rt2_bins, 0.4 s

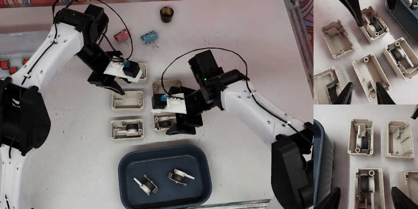R 297 -66 79, -7 61 -79, 99 11 -1, 78. L 382 61 98, -27 -56 -79, -91 42 1, 34. Camera 10 -15 878, 38 -2 -93, 1 -100 2

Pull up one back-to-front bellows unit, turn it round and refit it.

0 128 126 106 127 128 131 42 128 128 127 128 128 128 165
